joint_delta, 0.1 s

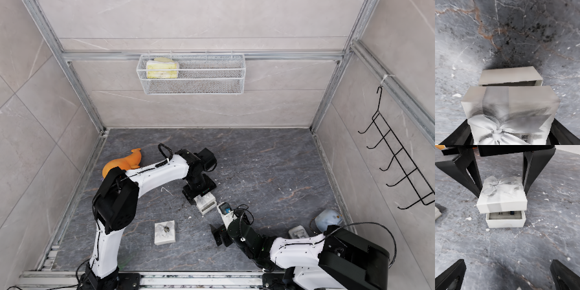R joints 60 72 10 29 21 14, 203 -73 67, 70 49 -51, 58 -82 1, 94. L joints -43 120 94 -59 8 -78, 297 5 64, -4 -16 -99, 59 -80 11, 73. Camera -129 -57 880, 65 0 -76, 0 -100 0

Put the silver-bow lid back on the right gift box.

R500500500500500500501 L503509489514501497498
